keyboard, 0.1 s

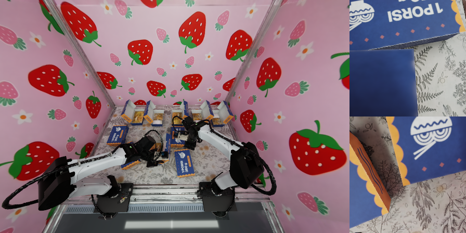R 99 688 332, -8 99 14, 25 -12 96, 74. L -82 698 209, 63 77 -4, -6 -1 -100, 2. Camera 800, 0 77 64, 100 0 0

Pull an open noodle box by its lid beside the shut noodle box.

R> x1 L> d1 s18 e1 x2
